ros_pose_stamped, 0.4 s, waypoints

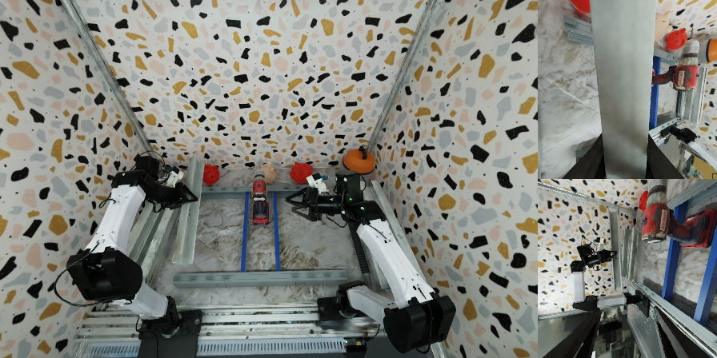R 250 -130 318, 32 89 -33, 3 -36 -93, 68. L 349 231 250, 31 -51 -80, -3 -85 53, 35. Camera -144 -22 891, 67 -5 -74, -9 -100 -1
right_pose: {position: {x: 0.2503, y: -0.1301, z: 0.3176}, orientation: {x: -0.812, y: 0.079, z: -0.144, w: 0.560}}
right_gripper: {position: 0.0683}
left_pose: {position: {x: 0.3492, y: 0.2313, z: 0.2499}, orientation: {x: 0.949, y: 0.029, z: 0.152, w: 0.274}}
left_gripper: {position: 0.0354}

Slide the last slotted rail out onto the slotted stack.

right_pose: {position: {x: 0.2495, y: -0.1338, z: 0.3058}, orientation: {x: -0.821, y: 0.097, z: -0.123, w: 0.548}}
right_gripper: {position: 0.0684}
left_pose: {position: {x: 0.3382, y: 0.3118, z: 0.2175}, orientation: {x: 0.980, y: -0.035, z: 0.125, w: 0.149}}
left_gripper: {position: 0.0000}
